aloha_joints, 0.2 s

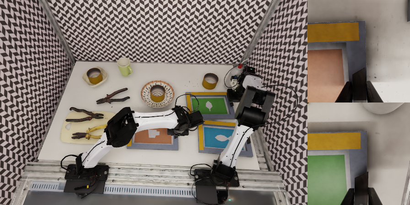R joints -20 120 91 -50 -5 -21, 418 -445 45, 19 0 -98, 3 -100 1, 17. L joints -69 134 110 -59 -17 -68, 223 -122 34, 30 0 -95, 1 -100 0, 17. Camera -191 -28 926, 55 3 -84, 4 -100 -1
[-1.201, 2.342, 1.918, -1.035, -0.297, -1.183, 0.19, -0.347, 2.096, 1.582, -0.867, -0.085, -0.375, 0.19]

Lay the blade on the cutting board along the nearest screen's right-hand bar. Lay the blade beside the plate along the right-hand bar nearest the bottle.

[-1.198, 2.340, 1.902, -1.028, -0.291, -1.172, 0.32, -0.346, 2.126, 1.584, -0.892, -0.082, -0.365, 0.32]
